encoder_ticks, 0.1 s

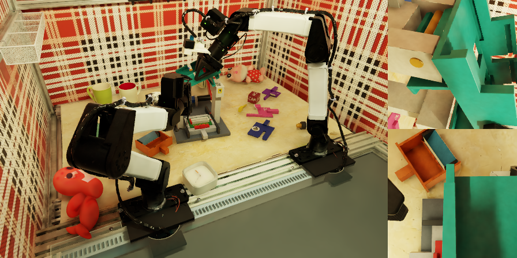R joints 41 103 104 -58 -24 -35, 295 41 247, 9 62 -78, 99 -14 0, 7. L joints -43 48 20 17 -10 -97, 254 103 213, 81 -55 -19, 21 -3 98, 54. Camera -517 394 640, 75 -32 -58, -39 -92 0
2512,3224,3227,1384,1774,1654,7,1560,2593,2273,2244,1932,944,54

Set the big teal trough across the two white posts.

2507,3211,3192,1425,1750,1655,0,1560,2593,2273,2244,1932,944,54
